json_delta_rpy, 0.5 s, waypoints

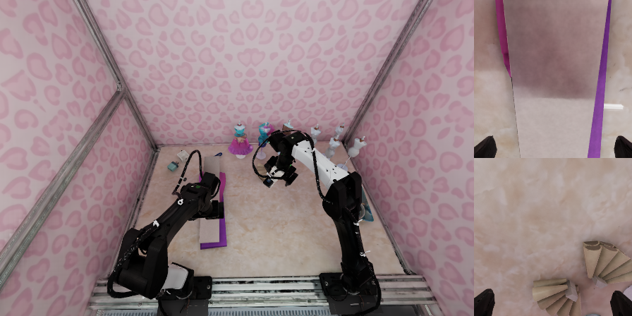R 401 -88 127, 4 8 -100, 68 73 9, 93. L 247 224 87, 15 1 -99, 5 -100 -1, 93. Camera -105 90 878, 64 1 -77, -2 -100 -2

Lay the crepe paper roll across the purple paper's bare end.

{"right": {"position": {"x": -15.7, "y": 0.3, "z": -14.9}, "rotation": {"roll": -3.6, "pitch": 4.9, "yaw": 6.4}}, "left": {"position": {"x": 0.0, "y": 0.0, "z": 0.1}}}
